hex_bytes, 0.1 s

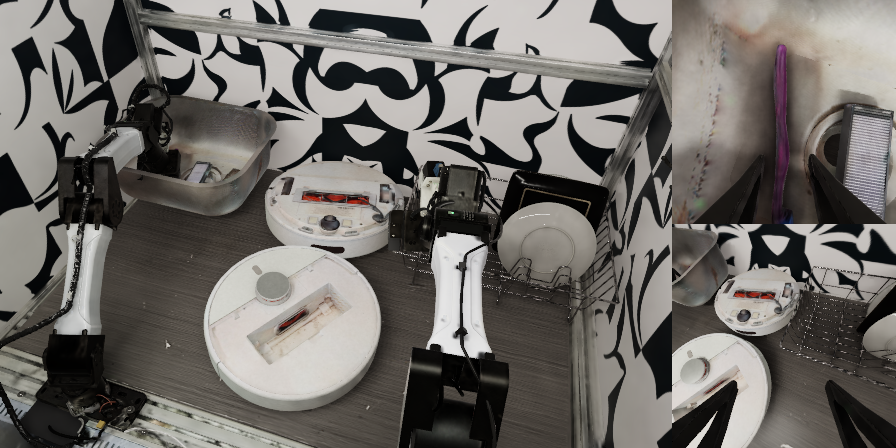R 150 633 641, -13 69 71, 99 11 7, 90. L -452 841 1067, -1 87 50, 100 0 2, 44. Camera 892, 0 69 72, 100 0 0

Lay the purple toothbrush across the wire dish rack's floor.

80080080080080080000080580081A800800800855
